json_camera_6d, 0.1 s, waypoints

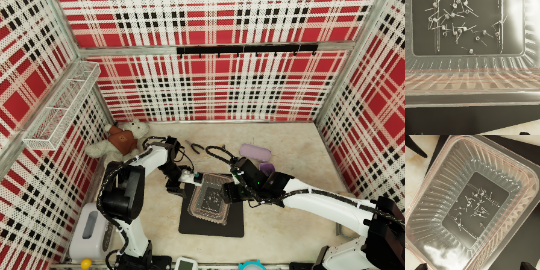R 101 211 805, -40 28 87, 90 -4 42, 70. L -65 222 908, 43 69 58, -30 71 -63, 70. Camera 899, -3 -66 -75
{"right": {"position": [0.101, 0.211, 0.805], "rotation": [-0.158, -0.958, 0.238, 0.904, -0.043, 0.425], "gripper": 0.070}, "left": {"position": [-0.065, 0.222, 0.908], "rotation": [0.850, -0.100, -0.517, -0.301, 0.713, -0.633], "gripper": 0.070}}

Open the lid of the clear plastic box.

{"right": {"position": [0.105, 0.216, 0.807], "rotation": [-0.047, -0.945, 0.324, 0.865, 0.124, 0.486], "gripper": 0.070}, "left": {"position": [-0.061, 0.227, 0.914], "rotation": [0.862, -0.115, -0.494, -0.270, 0.719, -0.640], "gripper": 0.070}}
